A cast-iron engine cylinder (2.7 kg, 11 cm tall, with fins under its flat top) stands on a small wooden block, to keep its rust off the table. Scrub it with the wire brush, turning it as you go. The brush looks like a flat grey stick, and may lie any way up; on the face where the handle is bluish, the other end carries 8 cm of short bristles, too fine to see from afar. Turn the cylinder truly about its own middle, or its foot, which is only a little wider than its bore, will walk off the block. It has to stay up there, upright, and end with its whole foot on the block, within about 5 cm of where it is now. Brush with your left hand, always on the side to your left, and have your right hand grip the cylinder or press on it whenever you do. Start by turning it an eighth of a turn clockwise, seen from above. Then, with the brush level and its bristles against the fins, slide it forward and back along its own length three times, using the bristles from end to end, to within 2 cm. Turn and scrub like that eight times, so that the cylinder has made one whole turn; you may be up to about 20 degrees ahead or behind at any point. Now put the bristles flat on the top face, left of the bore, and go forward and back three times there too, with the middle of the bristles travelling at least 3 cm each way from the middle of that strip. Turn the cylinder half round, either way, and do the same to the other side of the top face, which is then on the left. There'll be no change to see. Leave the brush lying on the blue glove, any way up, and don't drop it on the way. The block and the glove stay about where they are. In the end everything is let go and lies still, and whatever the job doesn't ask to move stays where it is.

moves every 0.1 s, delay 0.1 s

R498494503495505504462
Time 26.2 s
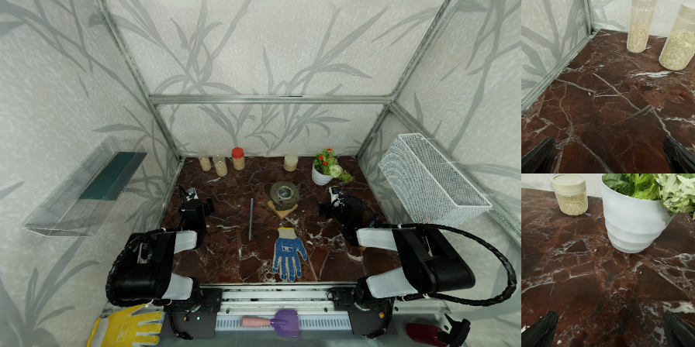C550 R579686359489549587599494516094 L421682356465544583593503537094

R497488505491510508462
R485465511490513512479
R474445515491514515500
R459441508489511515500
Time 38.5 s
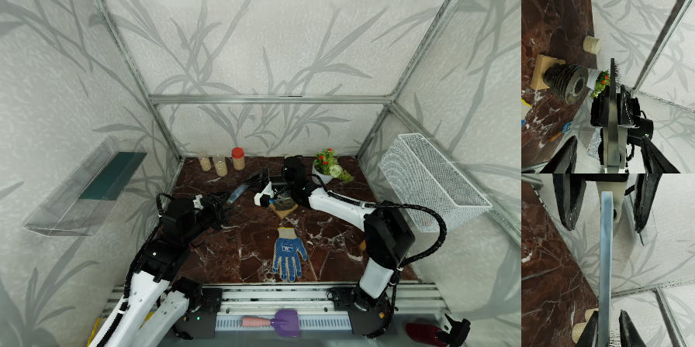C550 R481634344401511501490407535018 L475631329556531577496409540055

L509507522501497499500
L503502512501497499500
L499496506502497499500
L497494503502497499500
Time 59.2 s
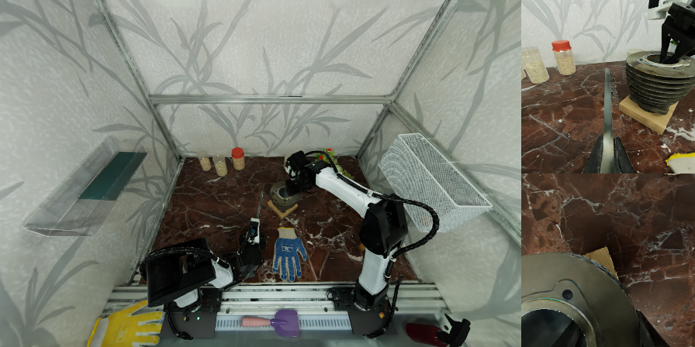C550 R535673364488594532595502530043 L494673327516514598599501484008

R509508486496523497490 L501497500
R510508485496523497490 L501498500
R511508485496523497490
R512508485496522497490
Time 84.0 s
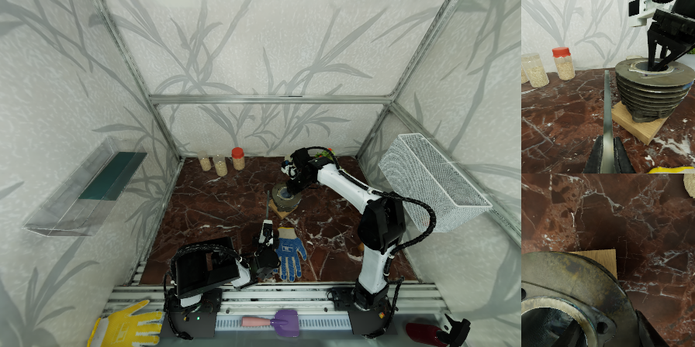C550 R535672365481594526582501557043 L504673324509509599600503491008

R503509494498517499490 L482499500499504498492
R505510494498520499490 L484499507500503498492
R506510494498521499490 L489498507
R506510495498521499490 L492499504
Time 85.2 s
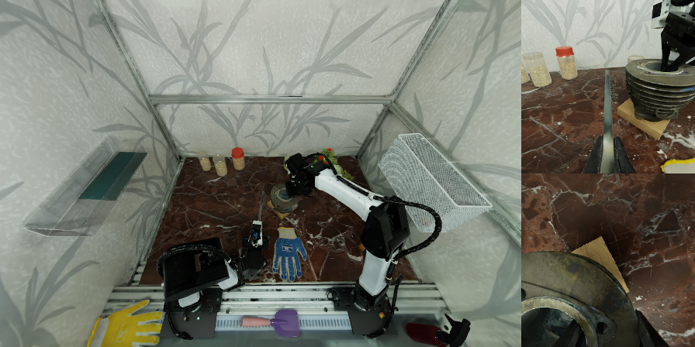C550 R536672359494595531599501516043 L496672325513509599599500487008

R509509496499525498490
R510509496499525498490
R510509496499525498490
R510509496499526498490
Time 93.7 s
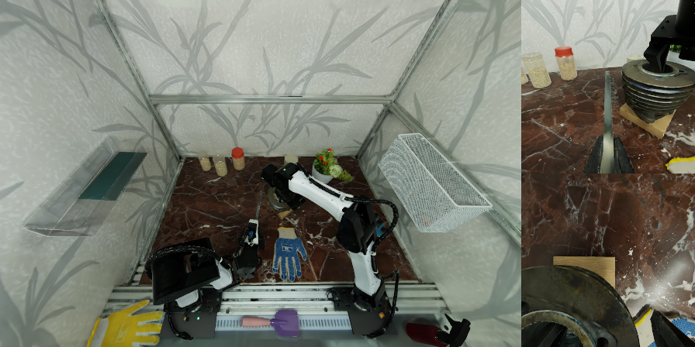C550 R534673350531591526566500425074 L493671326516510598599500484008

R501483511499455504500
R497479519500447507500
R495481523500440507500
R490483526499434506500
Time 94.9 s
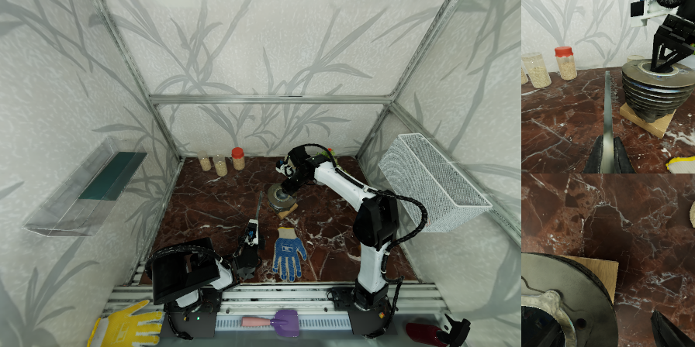C550 R529672370474594524558495581074 L493671326516510598599500484008

R474499491495447504500
R481501489494463503500
R488502488495478503500
R492502489495488504500
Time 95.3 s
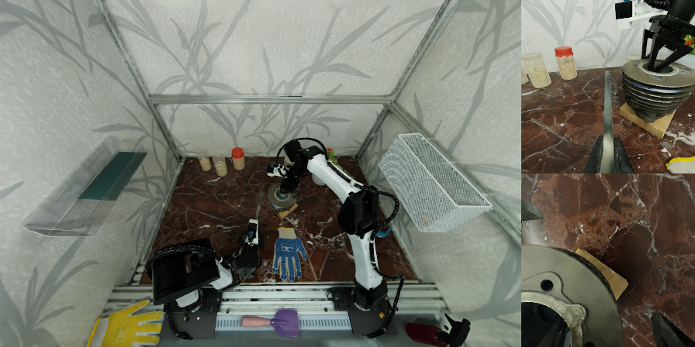C550 R524672370470595510522496598074 L493671326516510598599500484008

R494502490495493504500
R495502491495496504500
R496502491494497504500
R496502491494497504500
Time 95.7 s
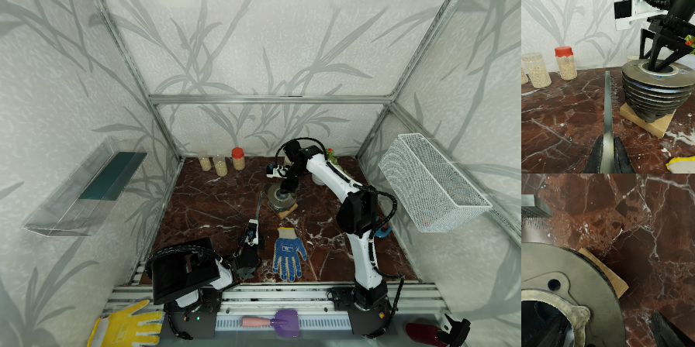C550 R524672370469595510518495598074 L493671326516510598599500484008

R496502491494497504500
R496502491494498504500
R496502492494499504500
R497502493495499503500
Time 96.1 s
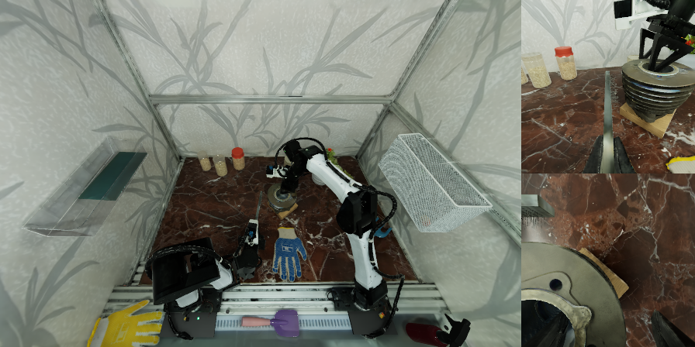C550 R524672370469594510517495598074 L493671326516510598599500484008

R497502493495500503500
R497500494497500502500
R499498498
R499497499
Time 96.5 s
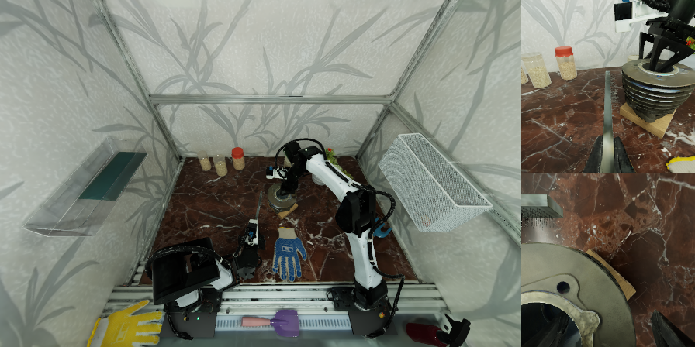C550 R523673368467594505516500599074 L493671326516510598599500484008

R499496500
R499497500
R499496500
R499497500
R499497500
R499497500
R500497500
R500497500
R500496500
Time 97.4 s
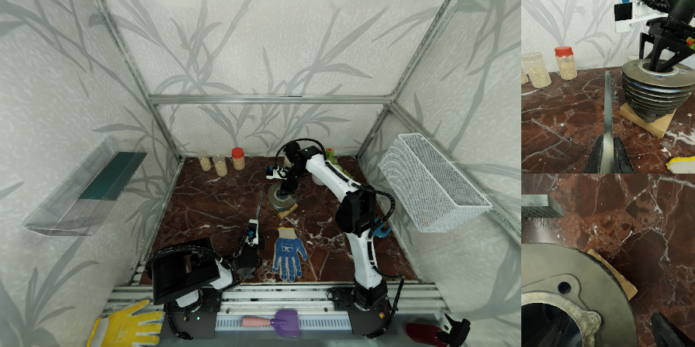C550 R523674367467594504516502599074 L493671326516510598599500484008

R500496501
R501496501
R501496501
R501496501501500500460
R501496501501500500460
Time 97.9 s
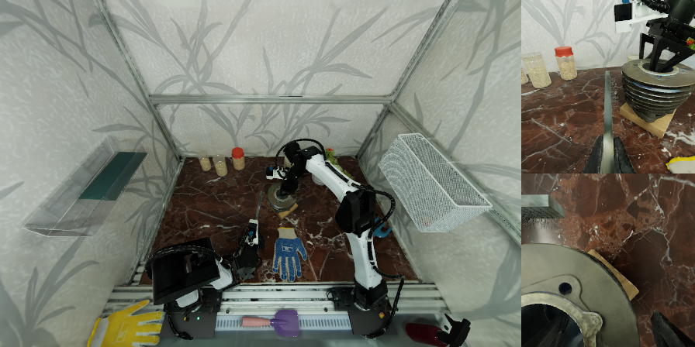C550 R523674367466594503517502599066 L493671326516510598599500484008

R501497502502500500460
R504498504502499499460
R504498504502499499460
R504498504502499499460
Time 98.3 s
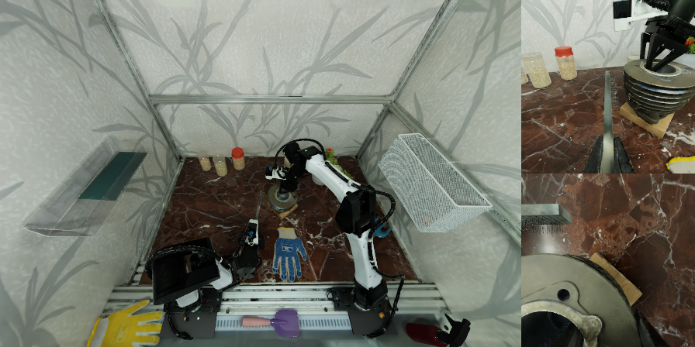C550 R522673366465594503517503599043 L493671326516510598599500484008

R505504504502499498490 L510500493500498500492
R507510503501499496490 L519500485501496500492
R507510503501499496490 L528499485501496499492
R507509503501499496490 L529497490501495498492
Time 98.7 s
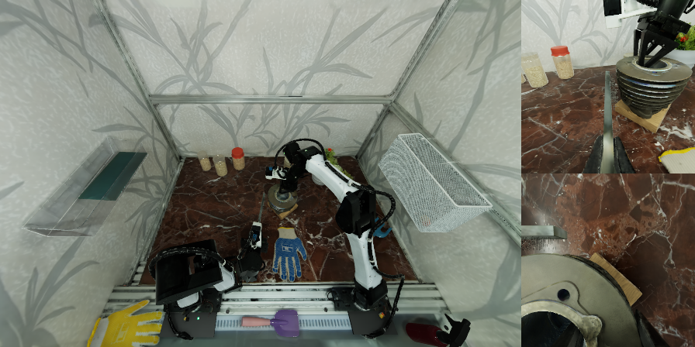C550 R522673366465594503517503599043 L497672322515510598599503485008

R507509503501499496490 L524495507501498497492
R507509503501499496490 L523495519500503496492
R507509503501499496490 L525496541500508496492
R507509503501499496490 L530496556500512497492
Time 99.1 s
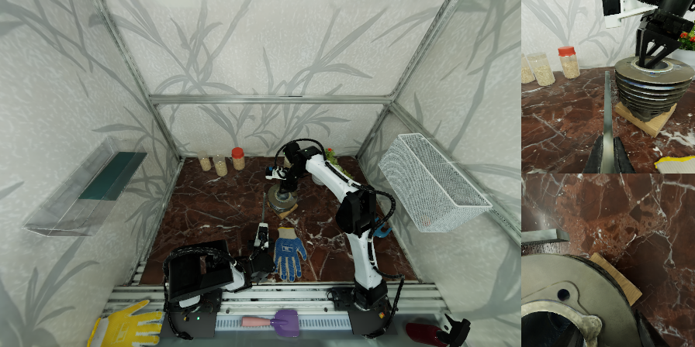C550 R522673366465594503517503599043 L500673325508509599600504492008

R507509503501499496490 L527497554500511498492
R507509503501499496490 L524496543500510498492
R507509503501499496490 L516493512501506497492
R506509503501499496490 L510492488502503496492
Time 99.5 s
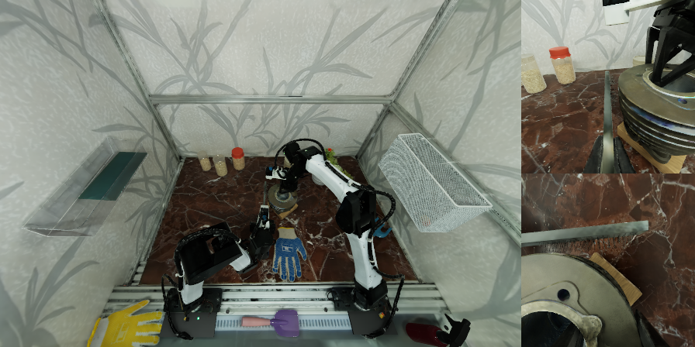C550 R522673366465594503517503599043 L501674343508511599600503492008

R507509503501499496490 L503492460502501496492
R507509503501499496490 L497491441502499496492
R506509503501499496490 L498487443502500494492
R506509503501499496490 L500483455503500492492
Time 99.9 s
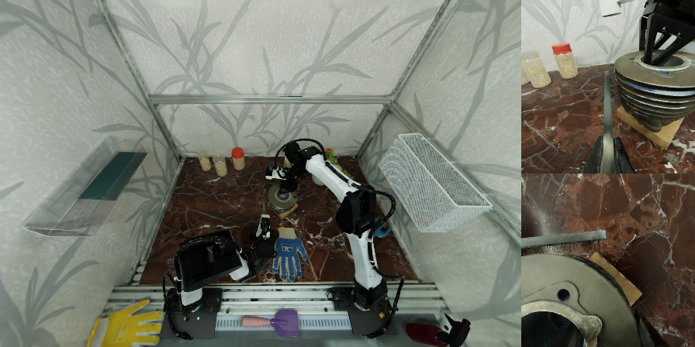C550 R522673366465594503516503599043 L500676327508511599599508491008

R506509503501500496490 L508484487502503491492
R506509503501500496490 L516487510501507493492
R506509503501500496490 L523490537500510494492
R506509503501500496490 L529491556500512494492
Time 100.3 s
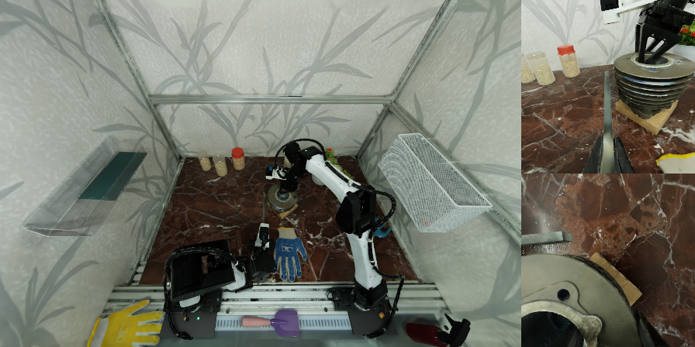C550 R522673366465594503516503599043 L500674327508511599599505492008

R506509503501500496490 L527494555501510495492
R506509503501500496490 L524496544501509497492
R506509503501500496490 L515493512502506496492
R506509503500500496490 L509488488503503495492
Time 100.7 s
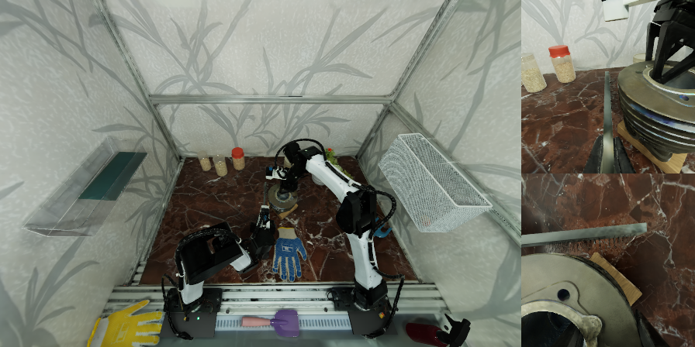C550 R522673366465593503516503599043 L501675342507512599600504492008

R506509503500500496490 L502487461503501495492
R506509503501500496490 L496487441503499494492
R506509503500500496490 L497484443503499493492
R506509503500500496490 L499482455503499491492
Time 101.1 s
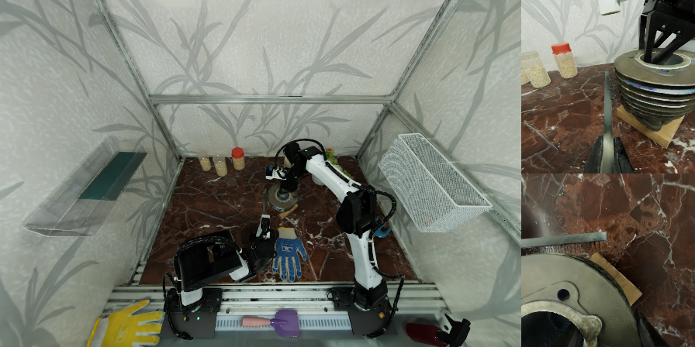C550 R522673366465593503516503599043 L500676327508512599599509491008

R506509503500500496490 L508483488502503491492
R506509503500500496490 L516486511501507492492
R506509503500500496490 L522490538501510494492
R506509503500500496490 L528491555501512494492
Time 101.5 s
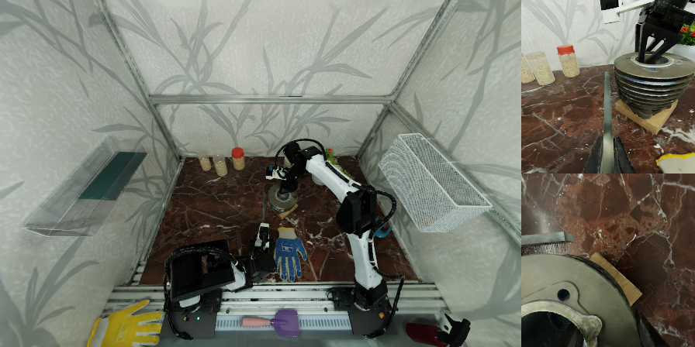C550 R522673366465593503516503599043 L500674327508511599599505491008

R506509503500500496490 L527493554501510495492
R506509503500500496490 L524494544501509496492
R506509503500500496490 L515491513502506496492
R506509503500500496490 L509490488502503496492
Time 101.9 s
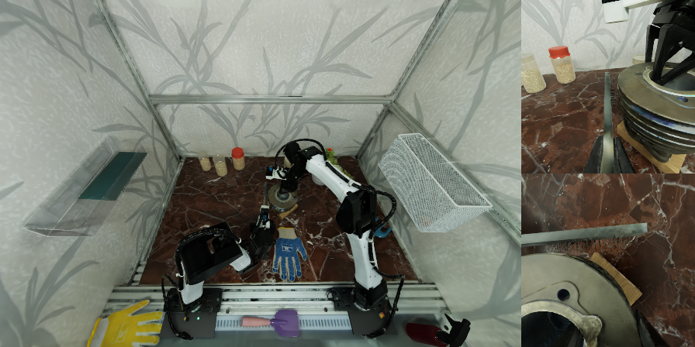C550 R522673366465593503516503599043 L502674343508511599600503492008

R506509503500500496490 L502490460502500496492
R506509503500500496490 L496489441502498495492
R506509503500500496490 L497485443503499494492
R506509503500500496490 L498484455503500492492
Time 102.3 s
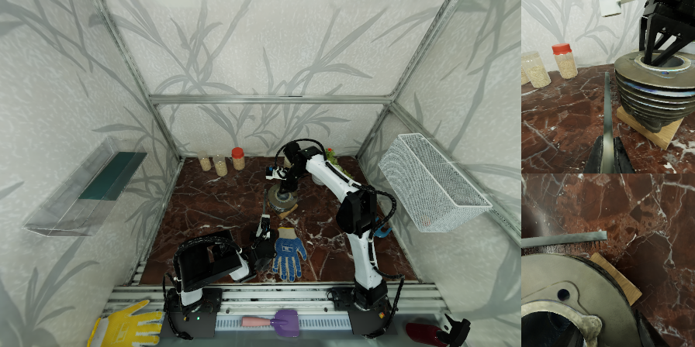C550 R522673366465593503516503599043 L501675327508511599599508491008

R509509503500505496490 L492485477502502492492
R512509504500510496490 L486487491501504492492
R515509503500515496490 L483488502501504492492
R516510503500518496490 L484489508501502492492
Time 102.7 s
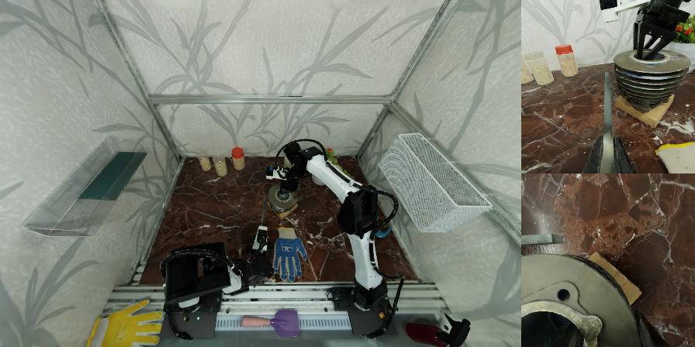C550 R523673366464593505521502598043 L497674321512511599599507487008

R517510503499519496490 L490490511501501493492
R516510504499520496490 L495489512502501494492
R516510503499520495490 L500488508502502494492
R516510501498521495490 L501489504502501495492
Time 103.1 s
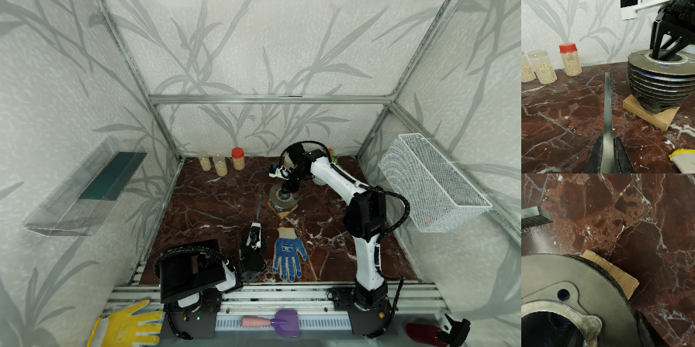C550 R526673367465593511537503593043 L493674325511511599599504488008

R515510499498520495490 L502490502502501495492
R514510498498520495490 L501490501502500495492
R513510497498520496490 L501490501502500495492
R512511496498520496490 L500491501502500496492
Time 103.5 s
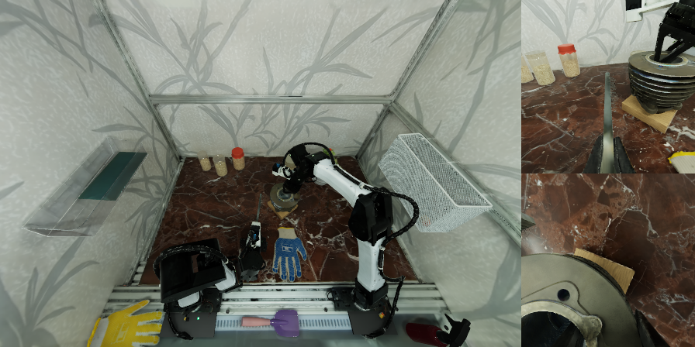C550 R529673367469594517553502585043 L494674325512511599599504487008

R511510495498520496490 L500492501501500496492
R510511494497520496490 L500493501501500497492
R508511493497520496490 L499496501
R507511492497520496490
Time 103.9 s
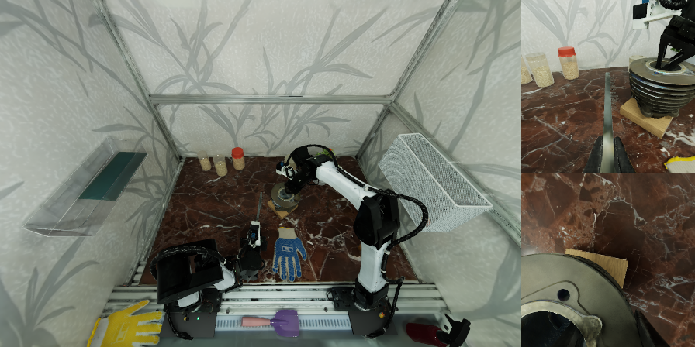C550 R532673366473594521567503574043 L494671325513509599599500487008

R506511491498520496490
R506510491498519496490
R505510491498519496490
R503510492498519496490
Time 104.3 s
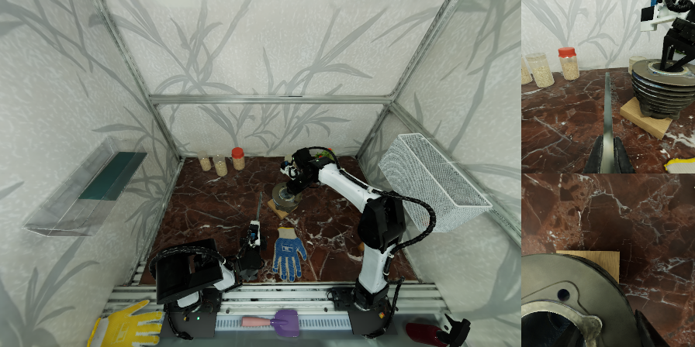C550 R535673365477594525579504561043 L494671325513509599599500487008

R501510493499514496490
R500510495499511496490
R499510496499508496490
R499510497499506496490
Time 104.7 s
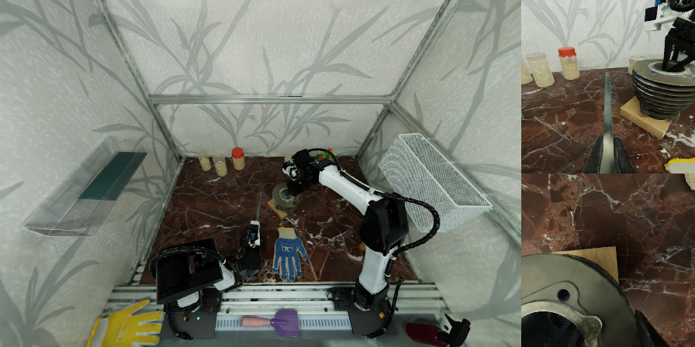C550 R536673364480594526584503555043 L494671325513509599599500487008

R499510497499506497490
R499510497499505497490
R498510497499505497490
R499510498499504497490
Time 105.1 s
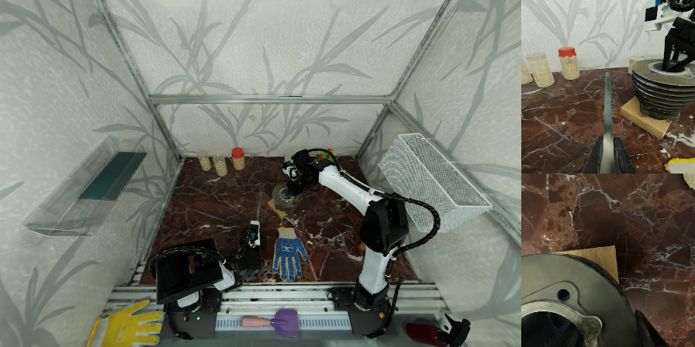C550 R536673364480594527585502553043 L494671325513509599599500487008

R499510498499504497490
R499510498499503497490
R498510498499503497490 L513500498500502500492
R498510498499503497490 L526498495500504500492
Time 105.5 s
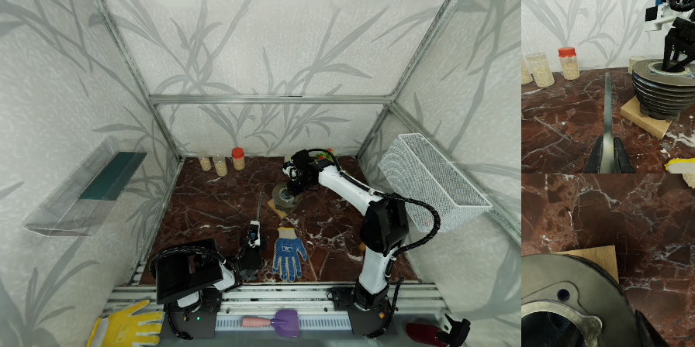C550 R536673364481594527585502553043 L494671325513509599599500487008

R498510498499503497490 L536498492500504500492
R498510498499503497490 L540499490
R498510498499503497490 L529502504500501501492
R498510498499503497490 L520503519500502502492
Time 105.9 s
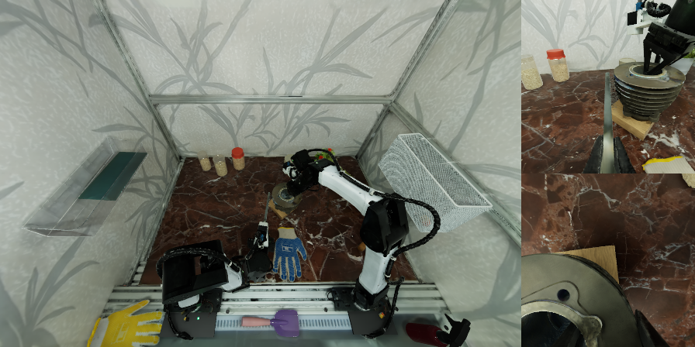C550 R536673364481594527585502552043 L503670324514508599599500486008

R498510498499502497490 L524504539499507502492
R498510498499502497490 L529503554499510501492
R498510498499502497490 L526503551499509501492
R498510498499502497490 L523504541499508502492
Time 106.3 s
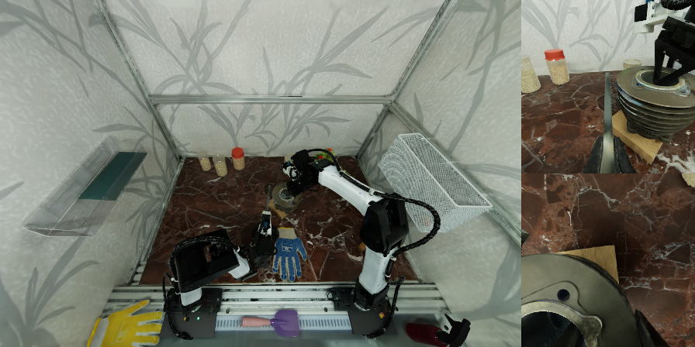C550 R536673364481594527585502552043 L505671337512509599599499488008

R498510499499502497490 L514502509500505502492
R498510499499502497490 L506499486501502501492
R498510499499502497490 L498497459501499500492
R498510499499502497490 L492495440501497499492
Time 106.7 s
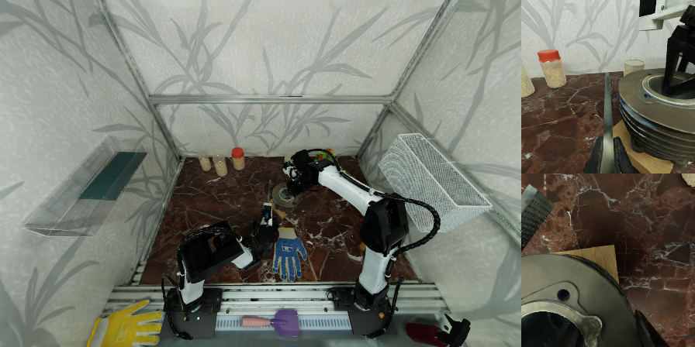C550 R536673364481594527585502552043 L505673342512510599599502487008

R498510499499502497490 L493489443502498497492
R498510499499502497490 L496485454502499495492
R498510499499502497490 L506488486502502495492
R498510499499502497490 L514492509501506496492
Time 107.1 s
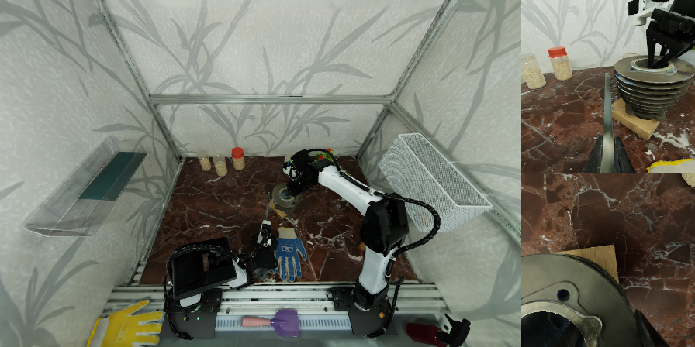C550 R536673364481594527585502552043 L503672324512509599599504487008

R498510499499502497490 L522496535500509497492
R498510499499502497490 L528498553500510498492
R498510499499502497490 L526500552500509499492
R498510499499502497490 L523501542500508500492
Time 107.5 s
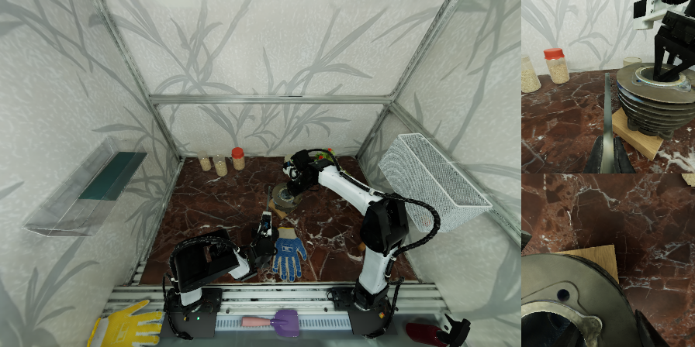C550 R536673364481594527586502552043 L505672337512509599599501487008

R498510499499502497490 L514499510500505500492
R498510499499502497490 L506497486501501499492
R498510499499502497490 L498496459501499499492
R498510499499502497490 L492493440501497498492
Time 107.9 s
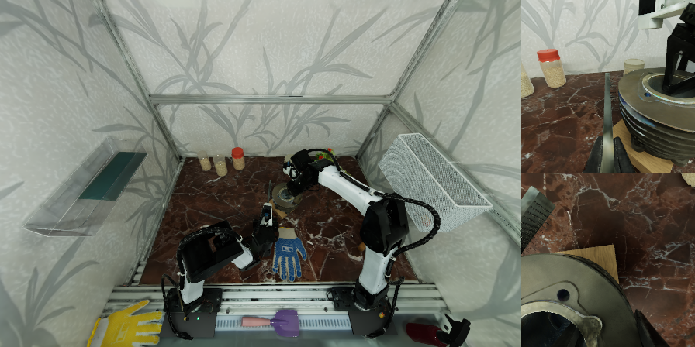C550 R536673364481595527586502552043 L505674340512511599599503487008

R498510499499502497490 L493488443502498497492
R498510499499502498490 L496485454503498495492
R498510499499502498490 L506489486502502495492
R497510499499502498490 L514493509501506496492
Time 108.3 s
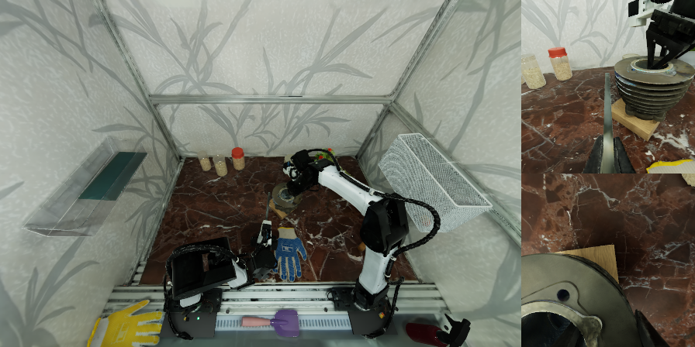C550 R536673364481595527586502552043 L503673324512509599599505487008

R498510499499502498490 L521495536500509496492
R498510499499502498490 L527497553500510497492
R497510499499502498490 L526499552500509499492
R497510499499502498490 L522501542500508500492
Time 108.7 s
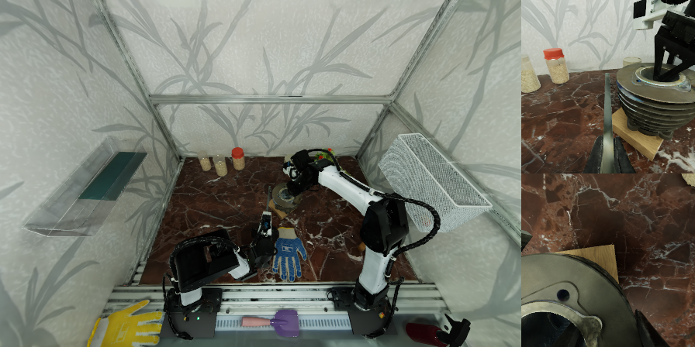C550 R536673364481595527586502552043 L505672337513509599599501487008

R498510499499502498490 L513499510501505500492
R497510499499502498490 L506497486501501499492
R498510499499502498490 L498496459501498499492
R497510499 L492493441501497498492
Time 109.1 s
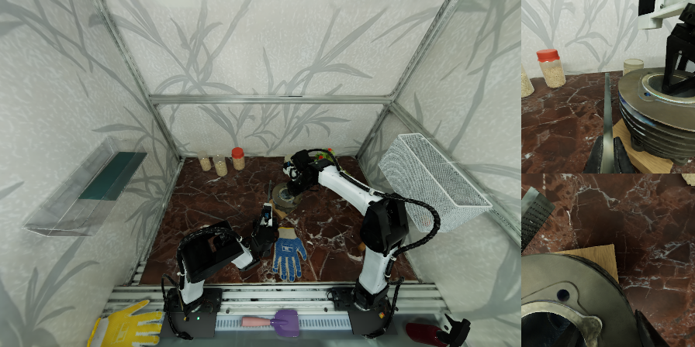C550 R536673364481595527586502552043 L505674340513511599599503487008

R498510499 L493488443502498497492
R498510499 L496485454502499495492
R499510498499506498490 L490489476502501495492
R501510497499511498490 L483493489501503496492
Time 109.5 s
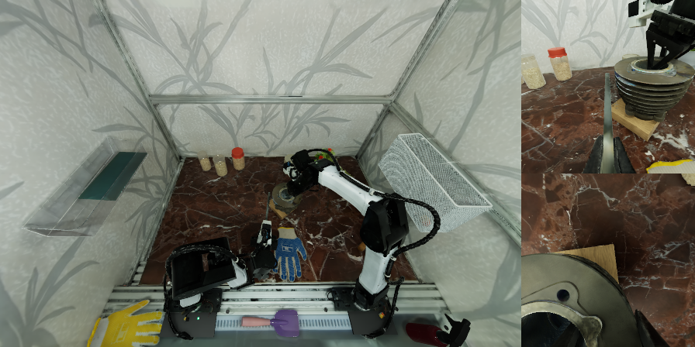C550 R536673364482595527586502551043 L503672325513510599599504487008

R503510496499516498490 L481494501500503497492
R504510496499519498490 L484492508501502496492
R505510496499520498490 L489490510501502495492
R506510497499521498490 L491493508501502496492
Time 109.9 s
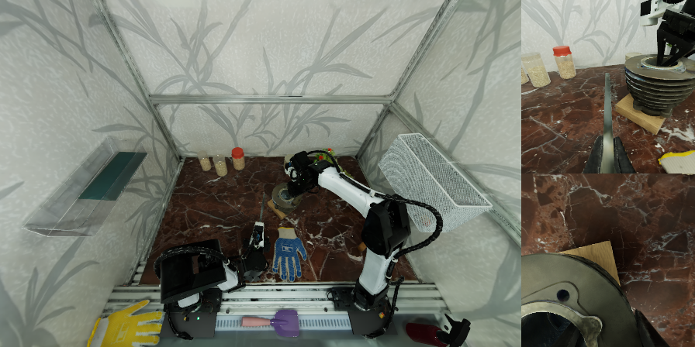C550 R536673362486595528592502540043 L496673325514510598599503486008

R507510498499521498490 L496493504501502497492
R507510498499522498490 L501492501502502497492
R507510498499522498490 L503492500502502497492
R506510497500523498490 L503492500502501498492
